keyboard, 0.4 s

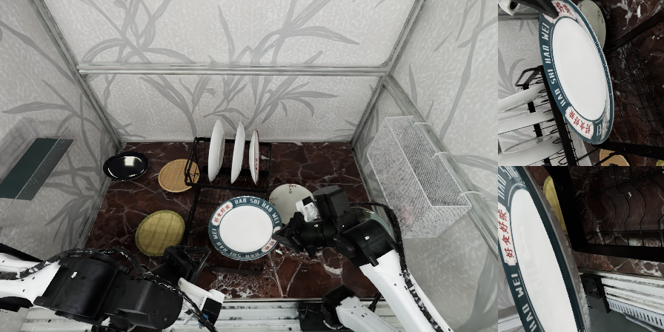R 83 623 265, -73 65 21, 58 76 -30, 5. L -96 550 183, 55 57 61, -35 82 -45, 31. Camera 887, 1 78 63, 100 -1 0

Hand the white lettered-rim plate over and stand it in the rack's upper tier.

R> a1 r2 w1 x5
